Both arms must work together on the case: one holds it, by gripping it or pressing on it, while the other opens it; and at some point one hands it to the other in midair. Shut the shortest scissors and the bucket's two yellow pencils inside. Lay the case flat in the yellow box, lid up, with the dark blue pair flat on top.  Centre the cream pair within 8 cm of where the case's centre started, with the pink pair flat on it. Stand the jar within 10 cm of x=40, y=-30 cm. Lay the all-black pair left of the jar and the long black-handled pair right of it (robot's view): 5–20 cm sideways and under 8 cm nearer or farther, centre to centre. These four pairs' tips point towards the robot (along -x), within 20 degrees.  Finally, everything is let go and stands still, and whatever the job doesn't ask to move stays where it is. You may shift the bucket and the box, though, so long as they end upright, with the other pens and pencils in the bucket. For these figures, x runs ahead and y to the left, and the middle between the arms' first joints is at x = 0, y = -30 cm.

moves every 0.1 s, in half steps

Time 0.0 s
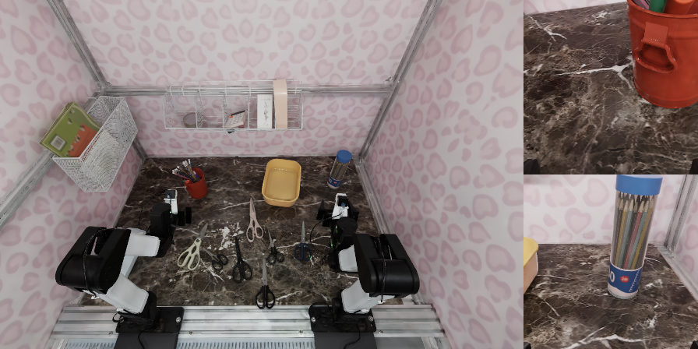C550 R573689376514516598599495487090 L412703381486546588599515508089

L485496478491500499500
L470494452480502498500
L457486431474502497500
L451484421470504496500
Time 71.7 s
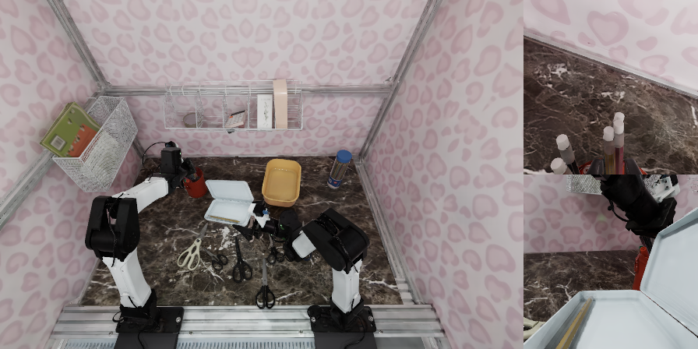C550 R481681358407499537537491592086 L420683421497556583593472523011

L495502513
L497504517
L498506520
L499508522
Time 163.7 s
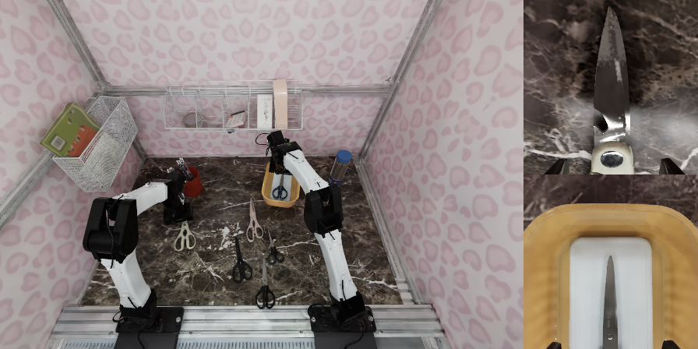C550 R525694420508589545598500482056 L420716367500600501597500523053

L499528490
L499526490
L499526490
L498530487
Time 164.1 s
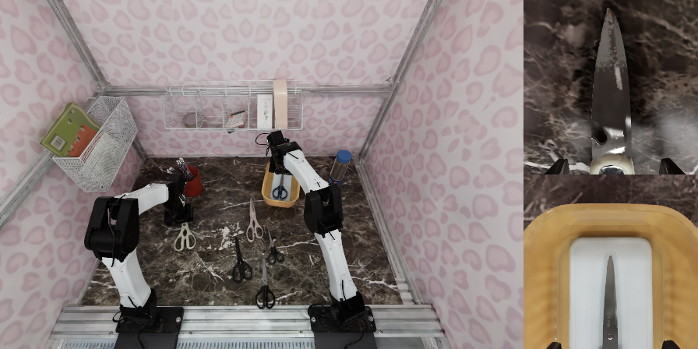C550 R525694420508589545598500482056 L420718367500600501597499523053

L499530486
L497524485
L499518486
L498514487
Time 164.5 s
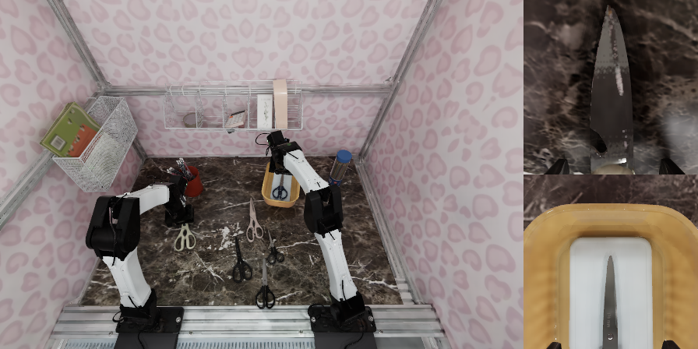C550 R525694420508589545598500482056 L420720367500600501597500523053

L499514486
L499514486
L499514486
L499514486496498500460
L499514486496498500460
L499514486496498500467
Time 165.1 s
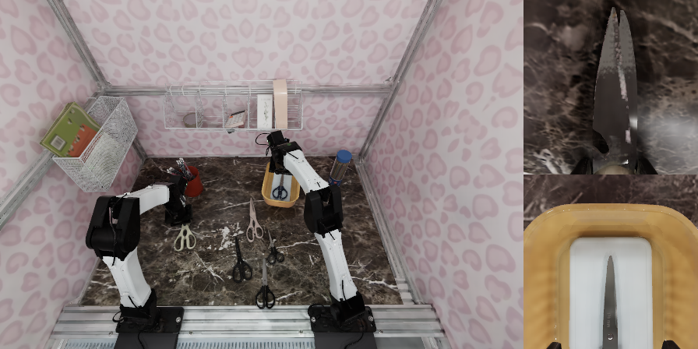C550 R525694420508589545598500482056 L420720367500600501597500523027

L499514486496500500474
L499514486496500500474
L499514486496500500474
L499514486
L499514486
L499514486
L499514486
L499514486
L499514486
L499514486
L499514486
L499492486
L499470486
L499454486
L500440488
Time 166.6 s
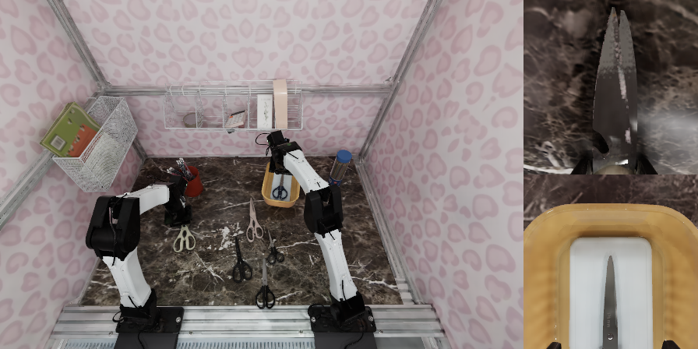C550 R525694420508589545598500482056 L420720365500600499597500523027

L499422497
L497412501505498499490
L478422478507486500490
L458438453504474500490
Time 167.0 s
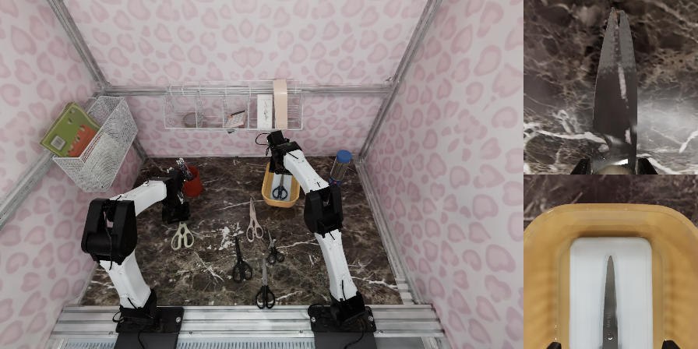C550 R525694420508589545598500482056 L420713365500600498597501524027

L450456439503470499490
L440468428500464500490
L439474430500464500490
L446474437503466499490
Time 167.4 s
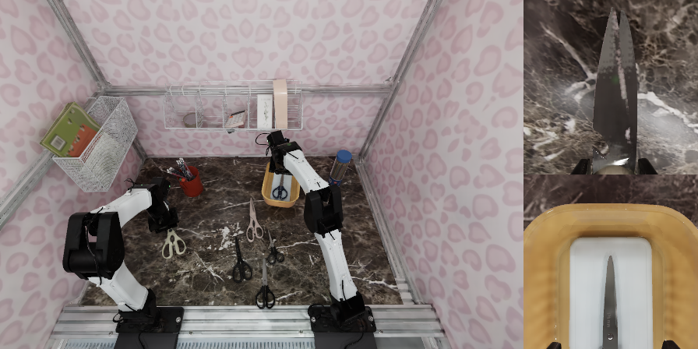C550 R525694420508589545598500482056 L410709353500600498591501542027

L445472439504466500490
L445474436504464500490
L448476438504466500490
L447476435503466499490
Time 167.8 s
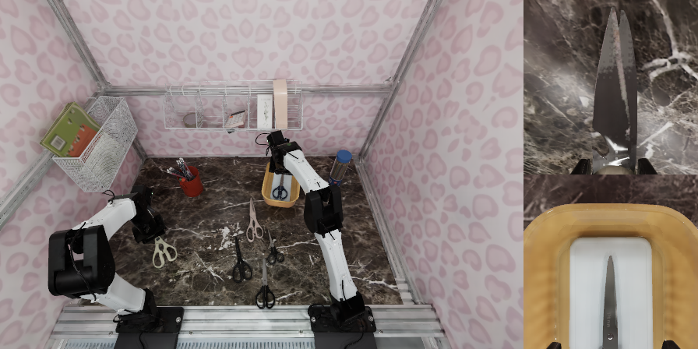C550 R525694420508589545598500482056 L401708344500600499581501558027

L447478432502466501490
L450480434502468501490
L449480432502468501490
L449480429500468500490
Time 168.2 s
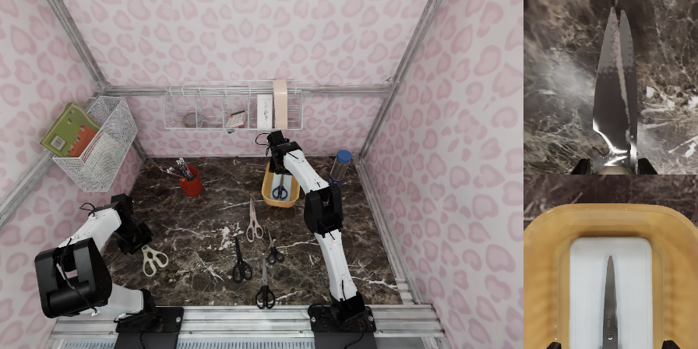C550 R525694420508589545598500482056 L392706334500600499569500573027

L449482432500470500490
L454482432500474500490
L457484434500476500490
L474486453500440500490
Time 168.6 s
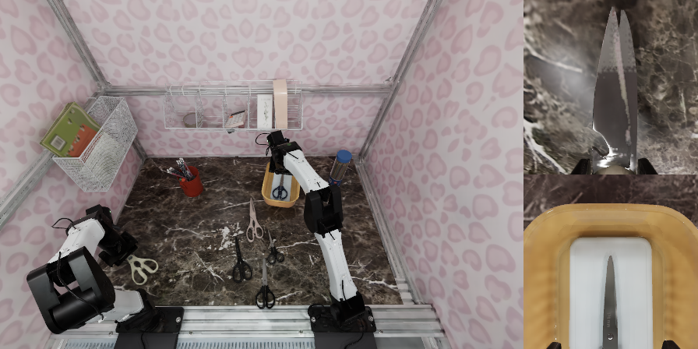C550 R525694420508589545598500482056 L384705326500600499555501584027

L491488472500402500490
L503488488502372501490
L505490491502350501490
L505490491502340501490
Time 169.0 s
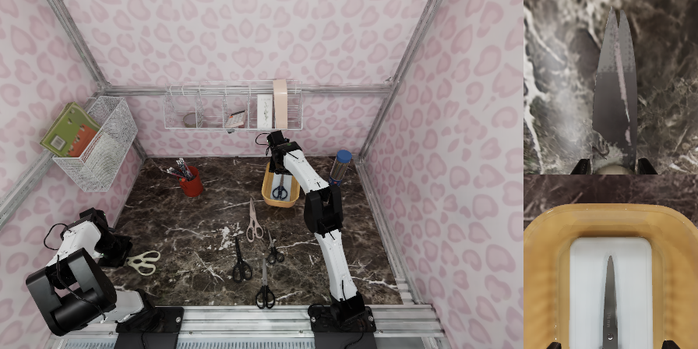C550 R525694420508589545598500482056 L382705323501600499496501600027

L505488491502334501490
L505488491502332501490
L505488491502330501490
L481494489502366501490
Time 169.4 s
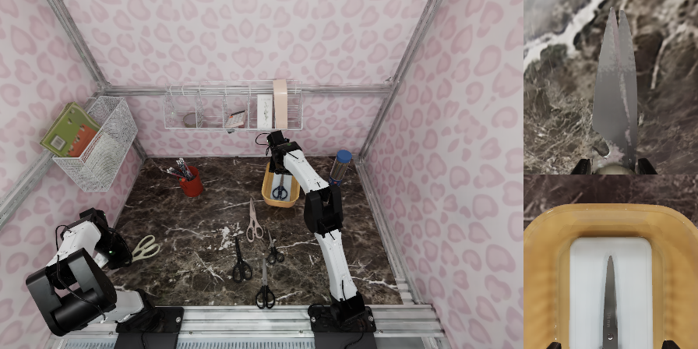C550 R525694420508589545598500482056 L383705323501600499427501568027

L459500488502402501490
L431508488502430501490
L416514493502444501490
L421506501504460505490
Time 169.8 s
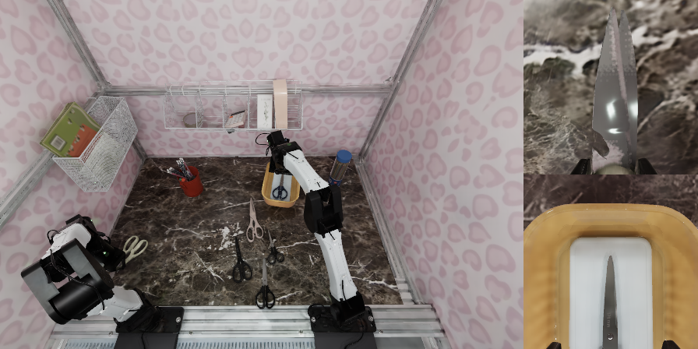C550 R525694420508589545598500482056 L374709321503600497406504534027

L425508505506468506490
L433510505506474506490
L438514503504476505490
L454506504504482505490
